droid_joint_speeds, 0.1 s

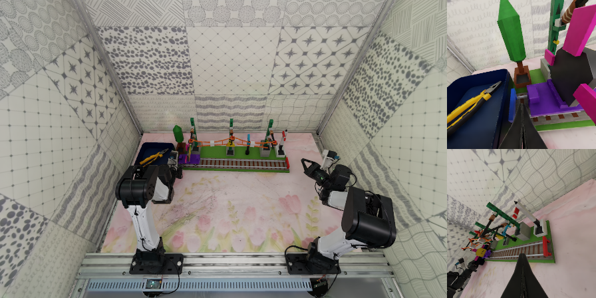R joints -22 89 29 47 -44 34, 396 -337 159, 91 38 -17, 17 -71 -69, 0. L joints -1 116 34 68 1 14, 462 299 68, 97 -2 -25, -8 -98 -20, 0. Camera -135 44 878, 64 0 -76, 0 -100 0

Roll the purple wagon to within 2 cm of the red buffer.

[0.00, 0.00, 0.00, 0.00, 0.00, 0.00, 1.00, -0.01, 0.12, 0.09, 0.02, -0.01, 0.00, 1.00]
